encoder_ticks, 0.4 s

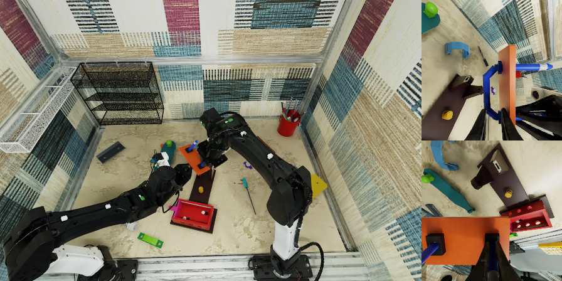R joints 34 105 105 -73 -17 86, 314 -41 213, 6 40 -92, -76 -57 -30, 9. L joints -52 78 44 11 -21 -71, 305 17 202, 81 -44 -38, 8 -57 82, 18. Camera -122 -65 881, 63 0 -77, -3 -100 -2
2432,3244,3245,1222,1856,3028,9,1459,2937,2544,2174,1805,1239,18

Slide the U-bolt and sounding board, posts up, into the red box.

2441,3241,3237,1222,1872,3016,0,1554,2880,2536,2054,1886,1211,18
